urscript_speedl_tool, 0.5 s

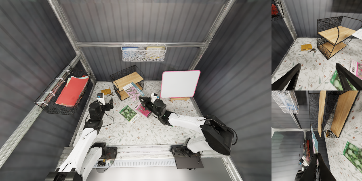R 31 575 387, -69 13 72, 9 99 -9, 2. L -245 594 383, -1 33 94, 100 -2 1, 88. Camera 797, 0 78 63, 100 1 0

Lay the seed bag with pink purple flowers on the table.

speedl(in_tool([-0.103, 0.061, -0.003, -0.12, -0.18, -0.04]), a=5) # right
rq_move(255) # right
speedl(in_tool([0.000, 0.000, 0.000, 0.00, 0.00, 0.00]), a=5) # left
rq_move(1) # left
